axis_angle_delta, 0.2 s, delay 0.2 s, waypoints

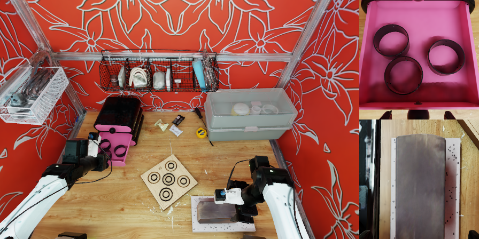R 143 -247 146, -2 42 -91, 100 3 -1, 91. L 328 286 157, 65 -4 -76, -6 -100 0, 46. Camera -74 -65 877, 66 2 -75, 2 -100 -1

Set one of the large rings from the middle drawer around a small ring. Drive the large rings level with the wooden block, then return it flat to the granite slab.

right position: 0.5 0.7 -0.6; rotation: -0.84 -0.46 -0.29 3.2; gripper: 9.2
left position: 0.5 -0.1 0.5; rotation: -0.91 0.27 0.31 0.2; gripper: 2.1
